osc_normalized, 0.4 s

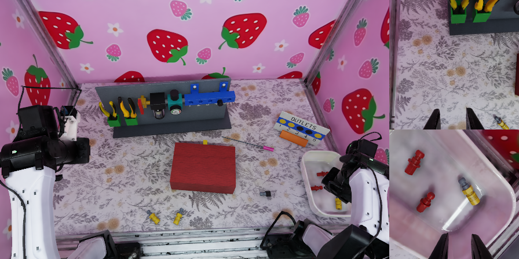R 139 -446 109, 4 -29 -96, -77 -62 16, 28. L 252 343 263, 50 0 -87, -1 -100 -1, 27. Camera -90 42 874, 55 -4 -84, -5 -100 1

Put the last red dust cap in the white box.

[-0.183, -0.114, -0.112, -0.050, 0.118, 0.569, 0.19, 0.000, 0.000, 0.000, 0.000, 0.000, 0.000, 0.42]
